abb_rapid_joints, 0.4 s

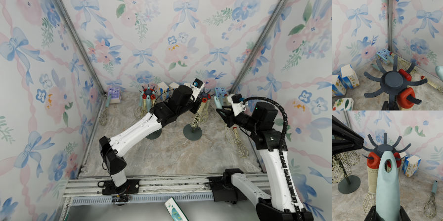R joints 0 51 69 -41 -32 -14, 267 -217 385, 79 53 -33, 56 -82 3, 24. L joints -54 99 108 -25 -8 -2, 324 -111 412, 65 -70 -30, -73 -68 1, 6. Camera -130 79 913, 60 -5 -80, -4 -100 3
T_ROB_R: MoveAbsJ [0.3,50.9,69.1,-40.6,-31.9,-14.2], vmax, fine, tool0;
T_ROB_R: g_MoveTo 24.3;
T_ROB_L: MoveAbsJ [-54.3,99.1,107.8,-25.5,-8.0,-2.5], vmax, fine, tool0;
T_ROB_L: g_MoveTo 5.7;

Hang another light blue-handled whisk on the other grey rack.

T_ROB_R: MoveAbsJ [2.2,50.7,67.4,-36.1,-29.3,-12.6], vmax, fine, tool0;
T_ROB_R: g_MoveTo 0.0;
T_ROB_L: MoveAbsJ [-54.4,99.6,108.5,-26.4,-8.1,-2.6], vmax, fine, tool0;
T_ROB_L: g_MoveTo 0.0;
